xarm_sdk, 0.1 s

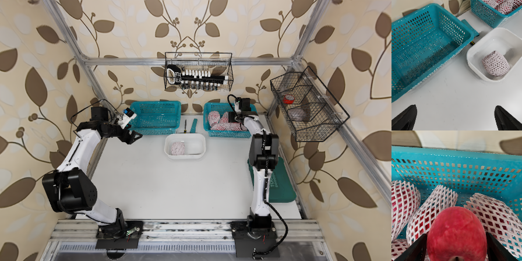R 617 -294 108, 69 5 -73, 6 -100 -2, 70. L 404 271 230, 53 -49 -69, -67 -74 2, 94. Camera -126 -47 890, 63 1 -78, 0 -100 -1
right.set_servo_cartesian([617.0, -293.7, 107.9, -178.8, -43.4, 2.6])
right.set_gripper_position(637)
left.set_servo_cartesian([404.2, 270.6, 229.9, 178.6, -46.3, -41.1])
left.set_gripper_position(850)

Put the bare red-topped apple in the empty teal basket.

right.set_servo_cartesian([619.5, -296.7, 97.1, -179.5, -42.9, 2.5])
right.set_gripper_position(524)
left.set_servo_cartesian([404.0, 270.5, 229.8, 178.5, -46.3, -41.1])
